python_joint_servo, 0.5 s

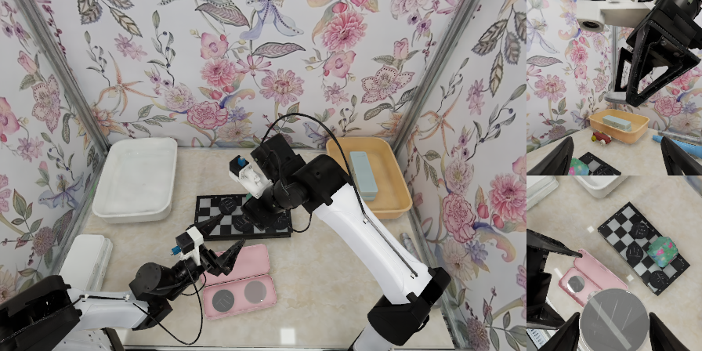R joints 43 95 115 -78 -4 -8, 265 -40 313, 34 40 -85, 78 -62 1, 63. L joints -51 79 16 83 -1 0, 231 24 268, 61 -72 34, -76 -65 0, 82. Camera -128 -48 898, 64 -1 -77, 0 -100 1
right.servo_j([0.758, 1.657, 1.999, -1.365, -0.062, -0.137])
right.gripper.move(0.063)
left.servo_j([-0.885, 1.379, 0.285, 1.447, -0.018, -0.003])
left.gripper.move(0.082)

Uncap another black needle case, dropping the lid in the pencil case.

right.servo_j([0.866, 1.694, 2.066, -1.439, -0.039, -0.066])
right.gripper.move(0.048)
left.servo_j([-0.935, 1.525, 0.408, 1.497, -0.008, -0.011])
